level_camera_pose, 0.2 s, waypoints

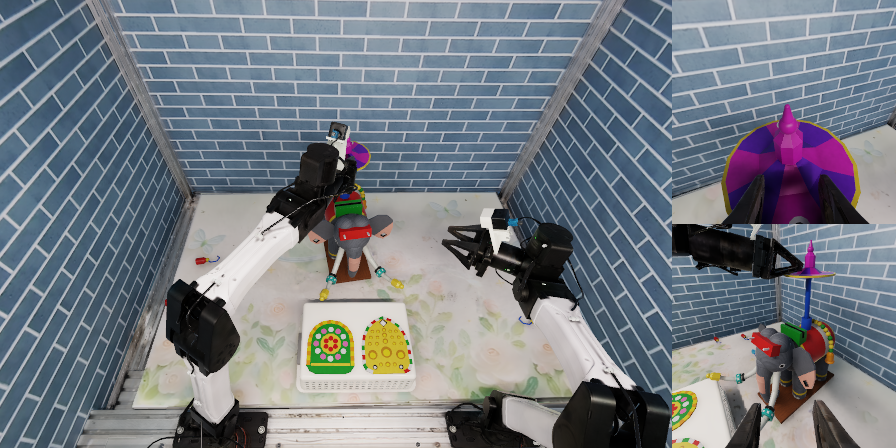R 265 582 450, -86 6 50, 50 0 86, 37. L 24 503 620, 31 21 93, 94 4 -33, 40. Camera 882, 1 77 64, 100 -1 0
R566645362414506550550500586037 L506626405531521593594504467040

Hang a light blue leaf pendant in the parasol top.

R566645362414506550550501586037 L496626397529543586587525458040
